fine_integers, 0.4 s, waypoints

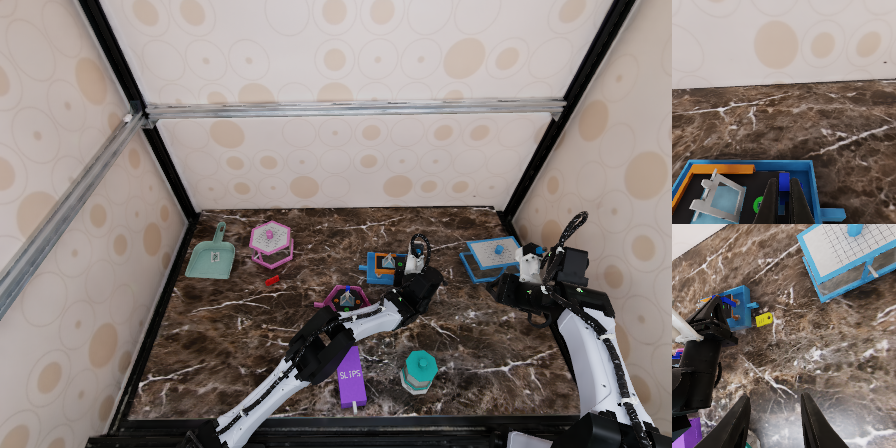R 329 -336 197, 60 23 -76, -13 -92 -38, 37. L 502 -164 80, 97 -5 -24, -6 -100 -1, 6. Camera -109 38 907, 67 2 -74, 2 -100 -1
32882,-33595,19701,-26550,3454,-8586,3709,50173,-16393,8031,24548,-780,19139,620

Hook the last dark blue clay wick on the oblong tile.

32888,-33597,19714,-26546,3449,-8607,3798,50134,-16284,7274,24540,-791,19142,0
